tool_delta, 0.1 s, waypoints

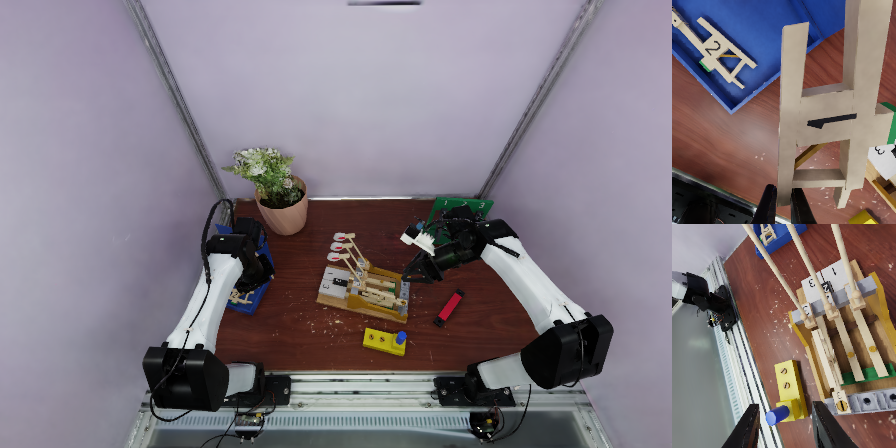R 184 642 361, -77 63 -5, 37 51 77, 34. L -228 701 370, -1 98 19, 84 -9 53, 8. Camera 884, -1 77 64, 100 1 0

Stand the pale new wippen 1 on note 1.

R492469502515501518501 L474498467507504538493
